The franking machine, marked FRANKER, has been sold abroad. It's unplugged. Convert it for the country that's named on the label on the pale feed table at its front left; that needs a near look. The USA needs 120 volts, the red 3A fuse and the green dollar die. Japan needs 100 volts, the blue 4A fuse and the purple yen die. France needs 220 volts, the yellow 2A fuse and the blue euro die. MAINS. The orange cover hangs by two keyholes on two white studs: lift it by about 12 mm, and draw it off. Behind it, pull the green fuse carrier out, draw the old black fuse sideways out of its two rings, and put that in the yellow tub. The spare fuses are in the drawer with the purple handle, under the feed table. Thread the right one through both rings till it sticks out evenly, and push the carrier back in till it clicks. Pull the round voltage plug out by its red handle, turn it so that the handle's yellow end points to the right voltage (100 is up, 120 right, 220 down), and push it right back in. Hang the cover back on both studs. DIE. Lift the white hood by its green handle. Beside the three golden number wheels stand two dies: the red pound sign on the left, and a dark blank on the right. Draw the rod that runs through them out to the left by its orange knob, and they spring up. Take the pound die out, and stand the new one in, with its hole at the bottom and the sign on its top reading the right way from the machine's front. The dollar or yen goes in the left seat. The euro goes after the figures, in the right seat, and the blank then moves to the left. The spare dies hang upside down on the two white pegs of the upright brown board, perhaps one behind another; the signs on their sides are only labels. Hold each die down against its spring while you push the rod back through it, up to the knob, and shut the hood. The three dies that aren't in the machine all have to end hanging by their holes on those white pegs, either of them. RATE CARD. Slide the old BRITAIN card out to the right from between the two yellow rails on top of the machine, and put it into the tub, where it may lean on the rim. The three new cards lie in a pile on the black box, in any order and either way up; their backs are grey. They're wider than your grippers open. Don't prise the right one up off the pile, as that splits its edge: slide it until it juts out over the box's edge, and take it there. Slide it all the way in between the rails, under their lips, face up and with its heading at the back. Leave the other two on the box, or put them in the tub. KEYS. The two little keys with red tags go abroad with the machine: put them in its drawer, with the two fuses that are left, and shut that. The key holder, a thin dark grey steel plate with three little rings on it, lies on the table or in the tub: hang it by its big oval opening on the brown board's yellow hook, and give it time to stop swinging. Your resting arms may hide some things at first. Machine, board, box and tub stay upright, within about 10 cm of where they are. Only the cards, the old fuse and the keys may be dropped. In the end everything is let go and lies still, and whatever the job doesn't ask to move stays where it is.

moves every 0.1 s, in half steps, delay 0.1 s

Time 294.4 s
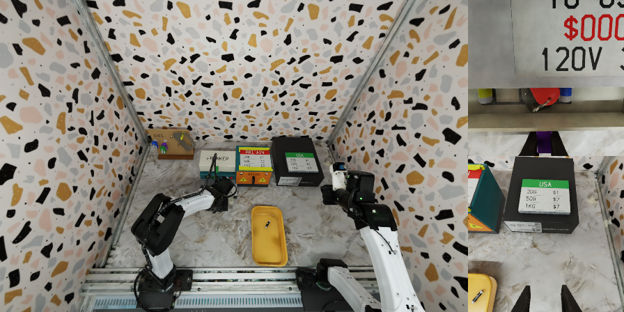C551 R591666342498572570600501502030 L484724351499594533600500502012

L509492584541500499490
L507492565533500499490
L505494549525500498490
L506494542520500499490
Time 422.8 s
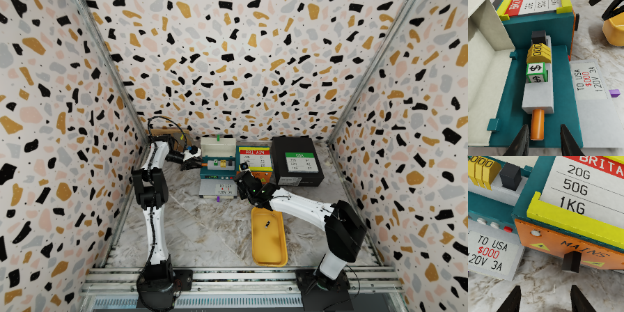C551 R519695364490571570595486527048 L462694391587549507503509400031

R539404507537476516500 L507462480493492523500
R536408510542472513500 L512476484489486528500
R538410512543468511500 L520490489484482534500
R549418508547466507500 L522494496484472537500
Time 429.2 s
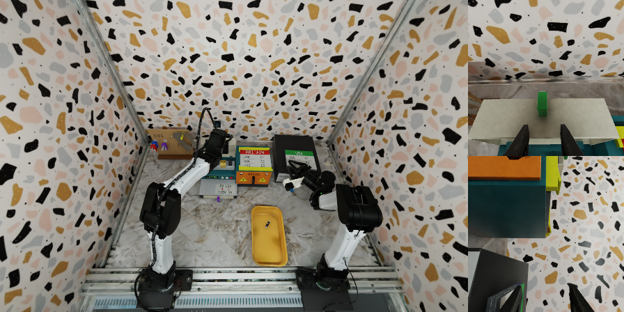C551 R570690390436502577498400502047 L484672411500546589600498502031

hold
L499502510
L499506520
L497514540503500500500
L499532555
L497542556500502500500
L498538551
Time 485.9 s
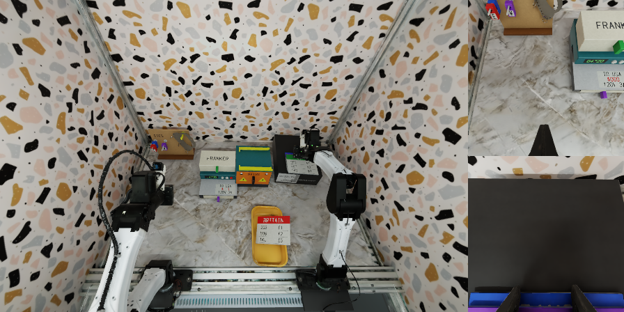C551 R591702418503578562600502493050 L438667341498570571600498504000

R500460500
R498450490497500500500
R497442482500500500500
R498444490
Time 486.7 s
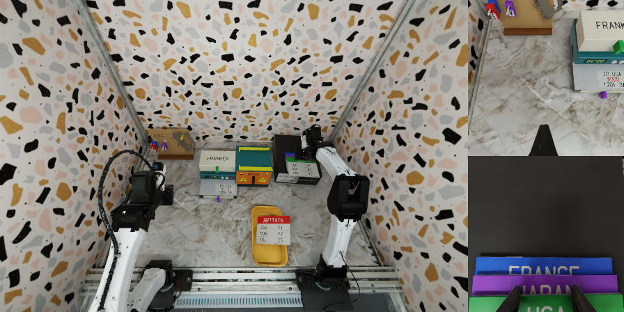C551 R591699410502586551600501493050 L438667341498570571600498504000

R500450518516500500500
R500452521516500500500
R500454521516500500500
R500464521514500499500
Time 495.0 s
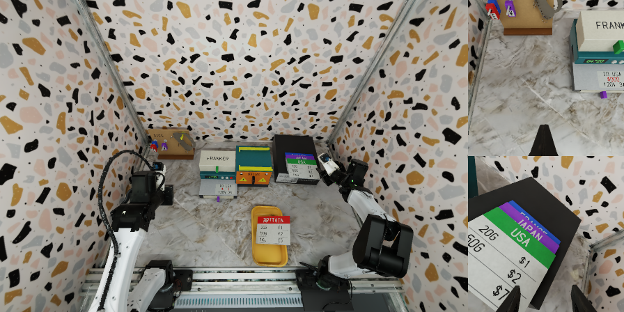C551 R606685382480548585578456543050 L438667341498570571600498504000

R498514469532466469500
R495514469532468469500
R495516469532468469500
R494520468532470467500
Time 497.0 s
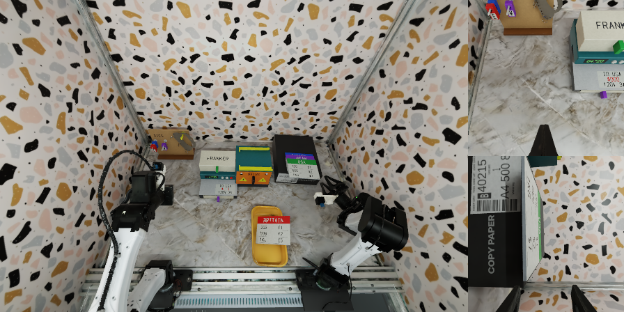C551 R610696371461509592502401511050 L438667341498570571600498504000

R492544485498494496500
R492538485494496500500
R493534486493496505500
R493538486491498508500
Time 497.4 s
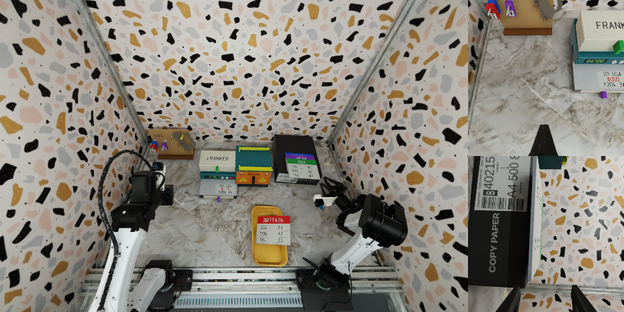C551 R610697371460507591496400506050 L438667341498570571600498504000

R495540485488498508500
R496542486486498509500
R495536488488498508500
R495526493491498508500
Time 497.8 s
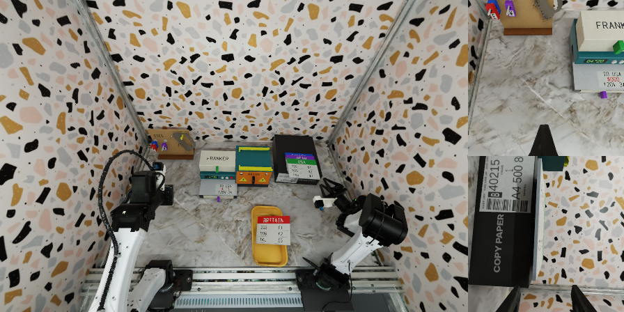C551 R610699370459508591497400507050 L438667341498570571600498504000

R495516496493500505500
R498508499
R498504499
hold
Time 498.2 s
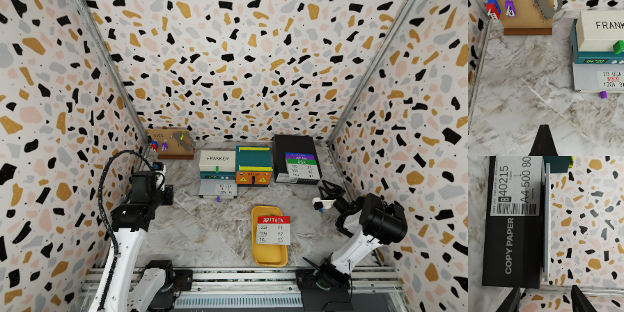C551 R609702369459510591499401510050 L438667341498570571600498504000

hold
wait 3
R499498507
R494498513503500500500
R489498525
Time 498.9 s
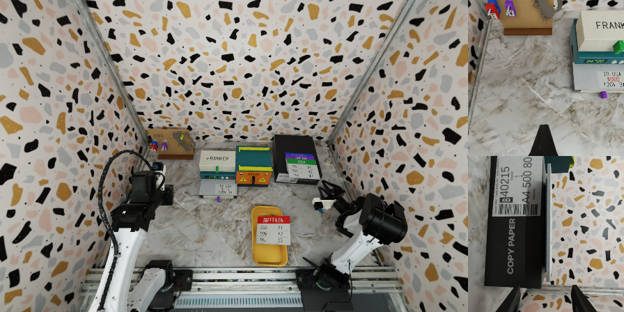C551 R609703369459510591500401511050 L438667341498570571600498504000

R485498535506500500500
R488494532507500498500
R494488534510502498500
R496484531510504498500
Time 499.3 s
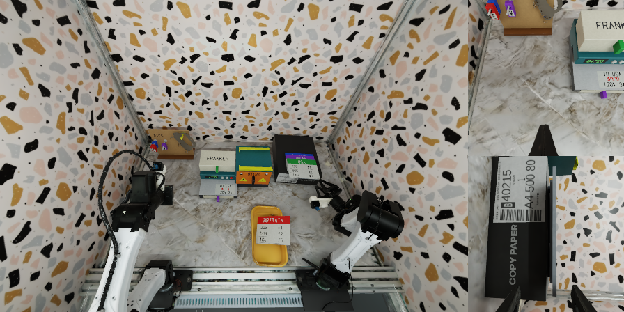C551 R607704372458511590500401512050 L438667341498570571600498504000

R494484534511502499500
R496484526508502499500
R497484524508502499500
R497484524510502498500
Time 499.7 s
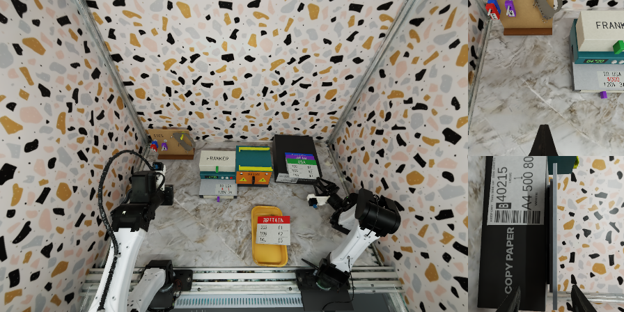C551 R605705375459509591500401510050 L438667341498570571600498504000

R495484527510500498500
R493486529510500498500
R496486526508502499500
R499484520508502499500
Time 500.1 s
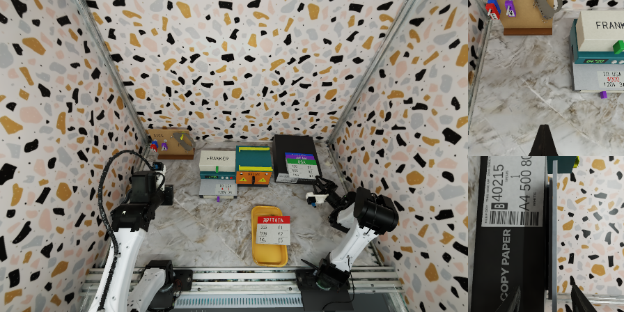C551 R604704377459508591500400509050 L438667341498570571600498504000

R500486516508502499500
R502484513508502499500
R501486511507500498500
R499484513506500500500
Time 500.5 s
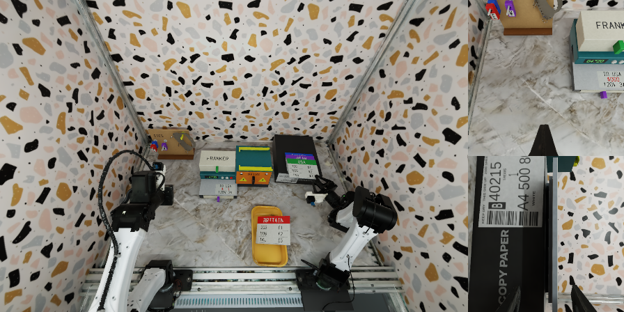C551 R604704378459508591500400508050 L438667341498570571600498504000

R499484513506500500500
R499486510
R499492504
hold
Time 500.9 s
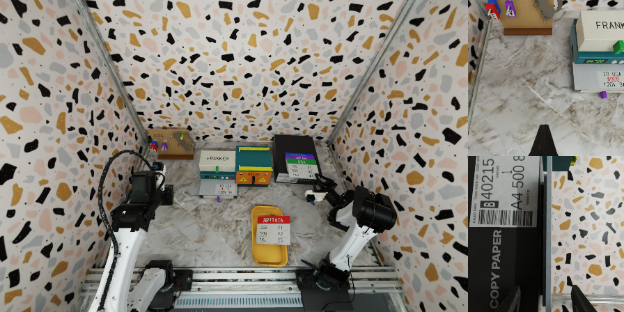C551 R604703379459506591500400506050 L438667341498570571600498504000

hold
hold
R500502500500500500492
R500502500500500500492
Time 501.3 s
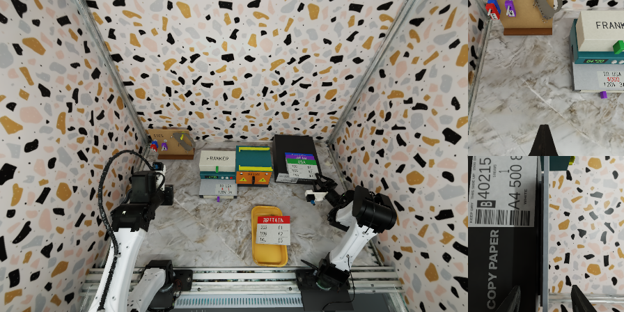C551 R604702379459505591500400505049 L438667341498570571600498504000

R500502500500500500484
R500502500500500500484
R500500500500500500484
R500500500500500500484
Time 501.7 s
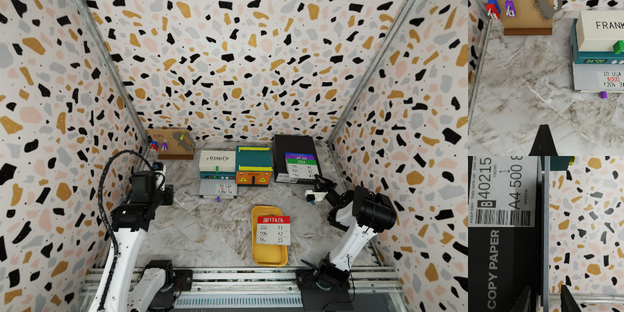C551 R604703379459505591500400505027 L438667341498570571600498504000

R500500500500500500485
R500500500500500500488
R500500500500500500491
R500500500500500500494
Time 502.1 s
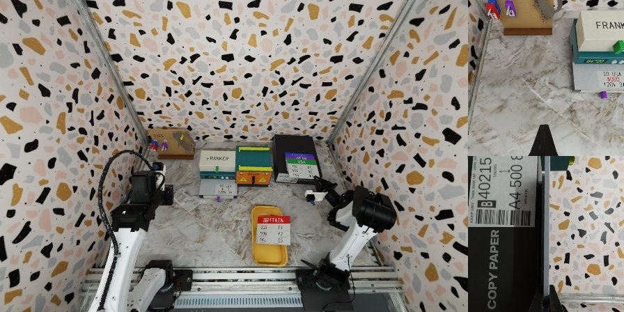C551 R604702379459505591499400505005 L438667341498570571600498504000

R500506500
R500506500
R500506500
R500506500
R500506500
R500506500
R500506500
R500504500
R500504500
R500504500
R498504499
R500506497
R498504499
R498504499
R500504497
R498504499
R500500494
R499496492
R498482487
R497470482
R495444482
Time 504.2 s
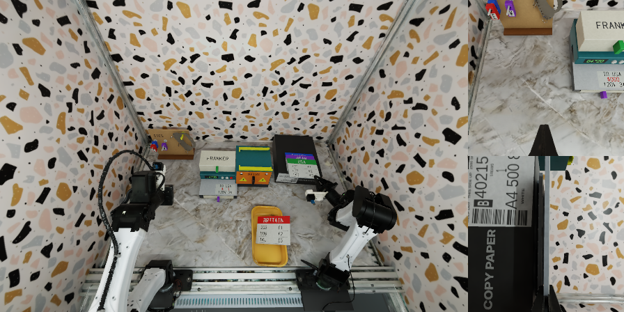C551 R604701379459505591500400505004 L438667341498570571600498504000

R493420486
R473414506508496497497
R452418522512494495497
R452442525511494496497
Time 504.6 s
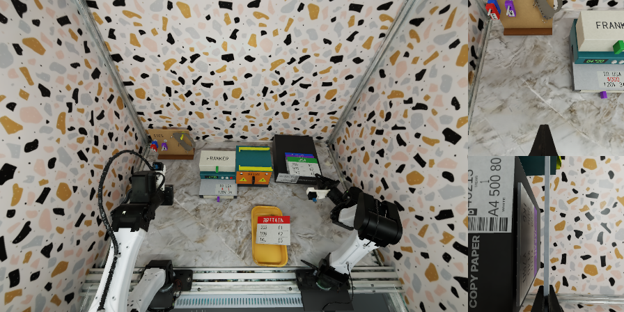C551 R601694378458508591501400509004 L438667341498570571600498504000

R455450527514496496497
R466444526520500496497
R468436528524502494497
R468434525525500495497
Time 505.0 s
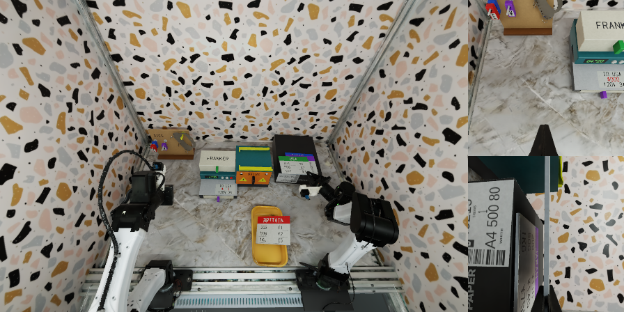C551 R592695381454511588501401513004 L438667341498570571600498504000

R477436523525500495497
R484438521524502497497
R491440519524502497497
R497444513522502496497
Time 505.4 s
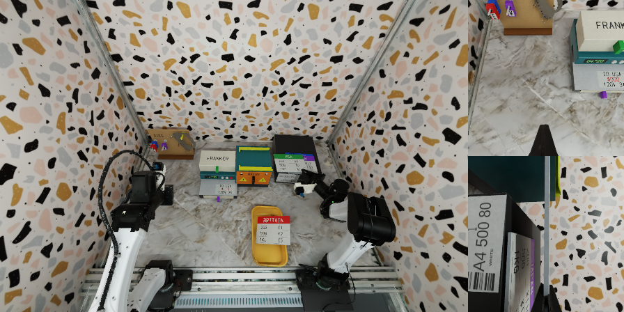C551 R587693383453510588501401512004 L438667341498570571600498504000

R504446511522502496497
R505446510522502496497
R503446508522500496497
R501448508522500496497
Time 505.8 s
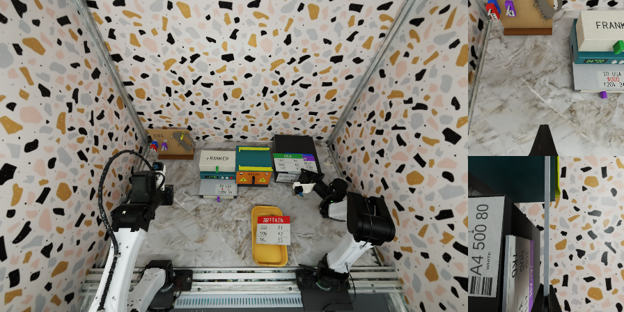C551 R586693384454510588501401511004 L438667341498570571600498504000

R496452507521500497497
R490462502518500497497
R486468501517500499497
R483474501515500498497
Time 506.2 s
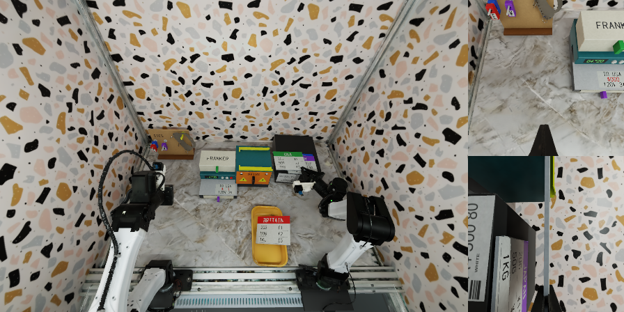C551 R585691385454507588500400508004 L438667341498570571600498504000

R489476501514500499497
R496480499511502499497
R501482498511502499497
R501484498511502499497
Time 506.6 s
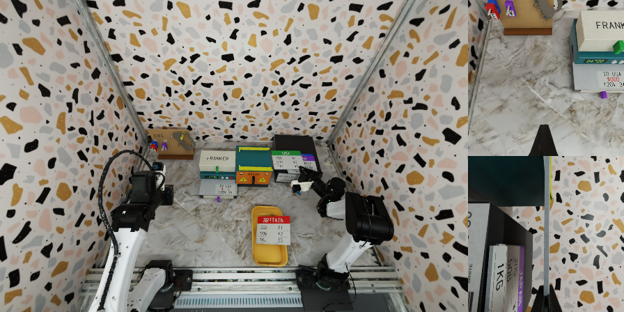C551 R583690385453506588500400506004 L438667341498570571600498504000

R500484497510500498497
R500484497508500499497
R498486496508500499497
R498488496506500500497
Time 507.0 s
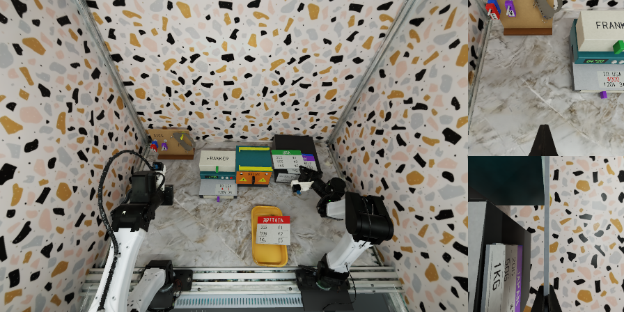C551 R584689385453504588499400504004 L438667341498570571600498504000

R498494496
hold
hold
hold
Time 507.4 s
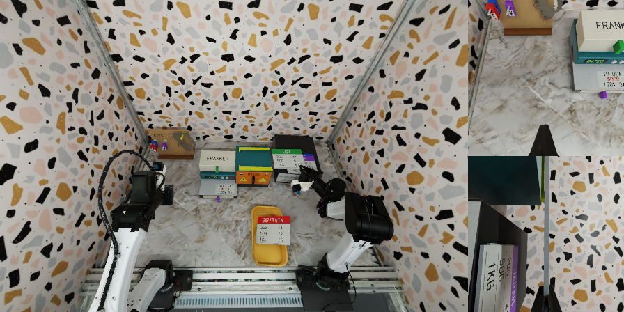C551 R583688385453502588499400502004 L438667341498570571600498504000

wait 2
R497500500
R494500500
R492500501
R487500502500502500497
R486500501498504499497
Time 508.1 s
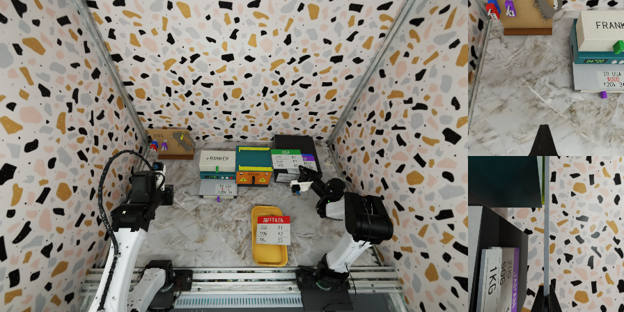C551 R582688385453503588499400502004 L438667341498570571600498504000

R485500502
R493498502
R500496503
R504496501
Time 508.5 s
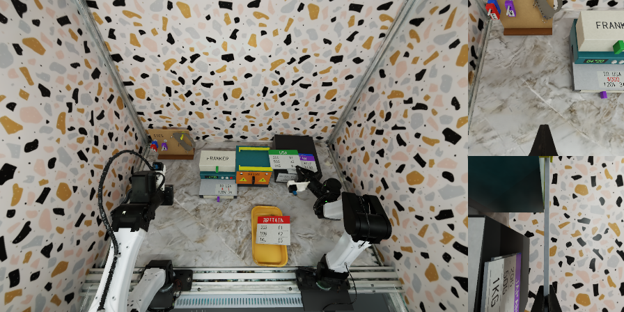C551 R579689385454503589499400503004 L438667341498570571600498504000

R504494501
R504496501
R506498500
R506502500
R508504499
R506510500
R504514501
R503514500
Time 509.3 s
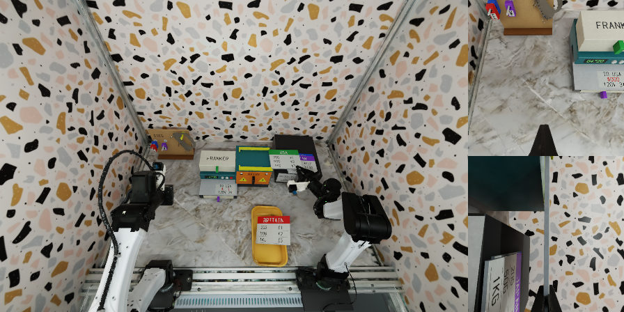C551 R580689385454503589499400503004 L438667341498570571600498504000

R504514501
R504514501
R506512502
R503512503
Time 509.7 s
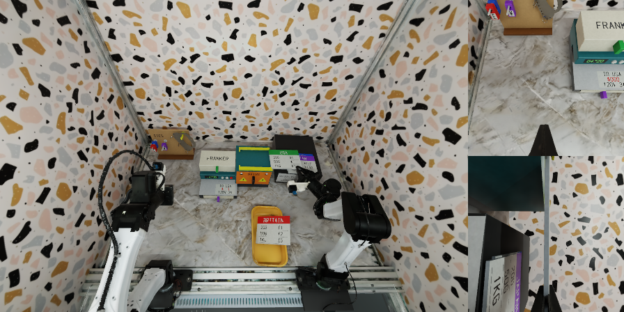C551 R580689385454503589499400503004 L438667341498570571600498504000

R502510501
R496508502
R492504501
R490504502
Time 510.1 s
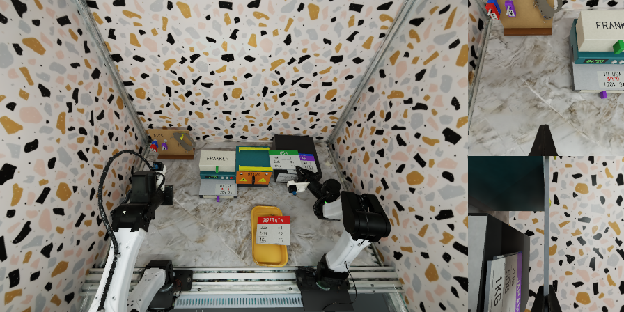C551 R580690385454503589499400503004 L438667341498570571600498504000

R486502501
R484500500
R484500500
R490500499
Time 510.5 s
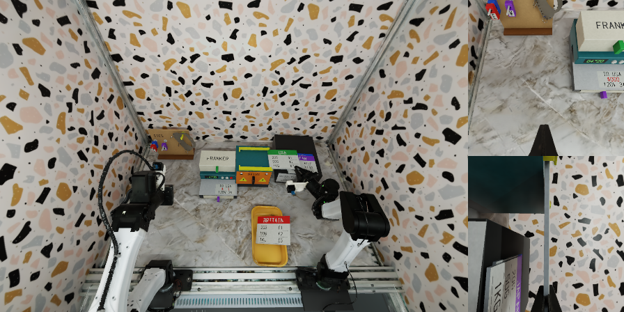C551 R578690385454503589499400503004 L438667341498570571600498504000

R493500499
hold
hold
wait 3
R493500499
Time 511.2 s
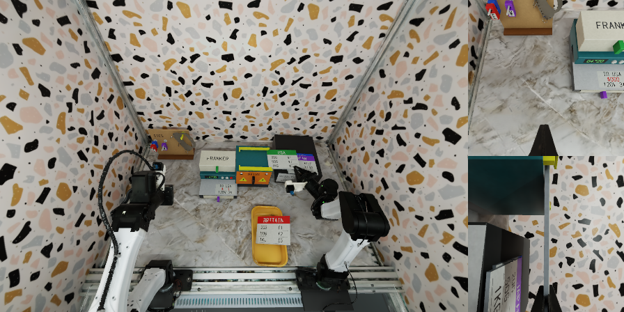C551 R577690385455503589499400503004 L438667341498570571600498504000

R490500499
R482500500
R476500500497500500497
R469500499
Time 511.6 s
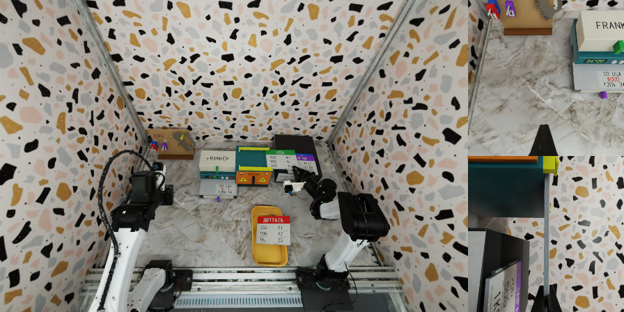C551 R575690385455503589499400502004 L438667341498570571600498504000

R466500499
R466502499
R466502499
R467502501
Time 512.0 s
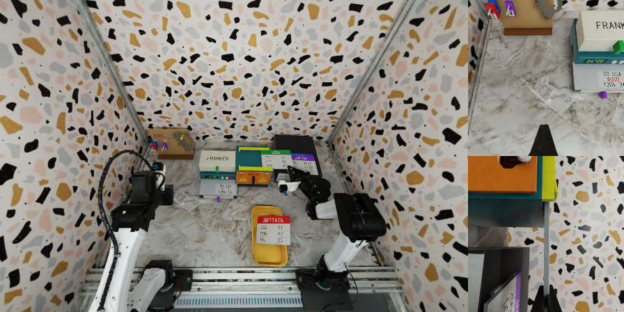C551 R569690385455503589498400503004 L438667341498570571600498504000

R470502501
R476502500
R486502501
R486502501
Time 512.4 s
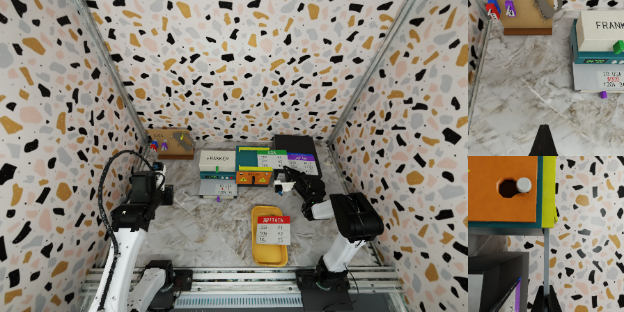C551 R564690385455503589498400502004 L438667341498570571600498504000

R485502502
R480502501
R475502502
R480502501
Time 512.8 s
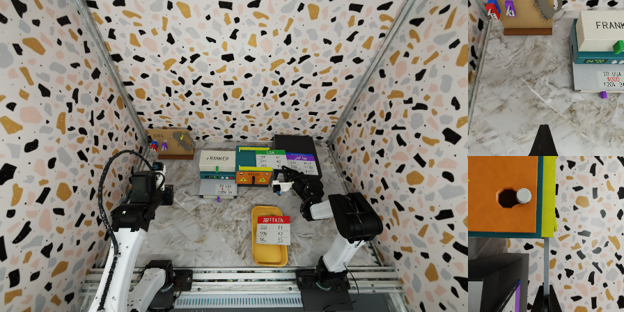C551 R562690385456503590498400502004 L438667341498570571600498504000

R485502502
R489502504
R492502503
R492502503
